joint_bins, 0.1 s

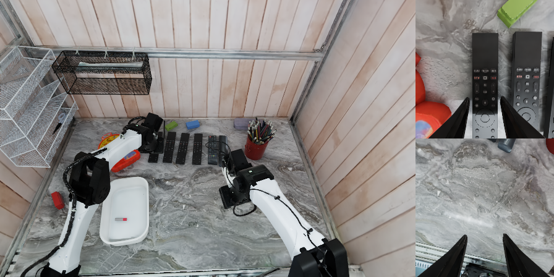R joints 22 80 64 -59 1 2, 270 -202 134, 24 8 -97, 34 -94 0, 60. L joints -20 144 123 -47 -9 -19, 552 131 23, 42 1 -91, 1 -100 -1, 53. Camera -86 -97 879, 64 -1 -77, 2 -100 3

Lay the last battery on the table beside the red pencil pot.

137 132 131 128 126 127 162 128 123 127 125 128 128 146
